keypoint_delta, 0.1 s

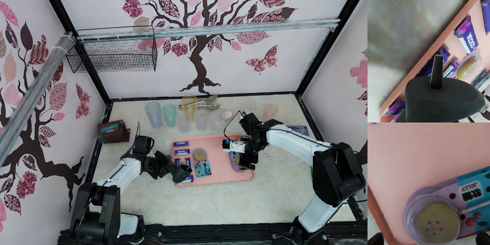R 216 814 408, -22 98 3, 24 3 97, 89. L -104 820 383, 57 78 26, 47 -57 68, 33. Camera 886, -4 79 61, 100 5 0

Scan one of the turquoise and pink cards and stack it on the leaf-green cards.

R494510501504505505535501505 L500500500485518477516481522
